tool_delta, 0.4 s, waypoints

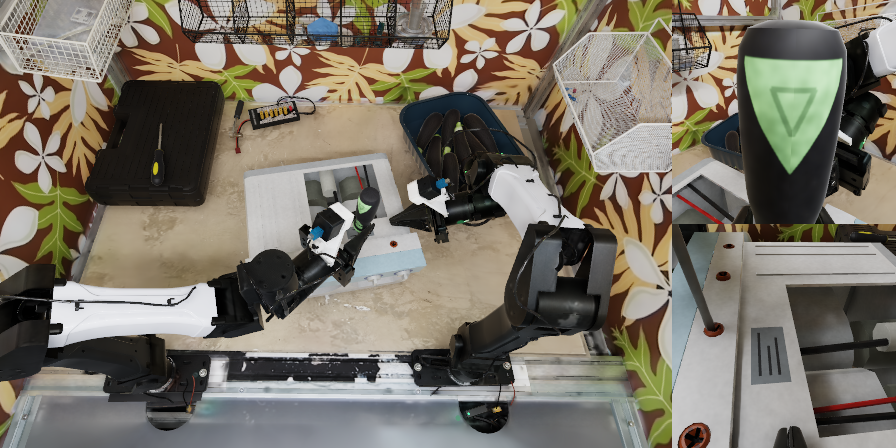R 126 653 361, -93 37 -4, -5 -3 100, 0. L 48 546 298, 71 -1 70, 70 1 -71, 29. Camera 834, 1 88 48, 100 -1 0

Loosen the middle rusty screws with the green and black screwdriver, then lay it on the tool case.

R483493502503492502500 L495490503556496501471
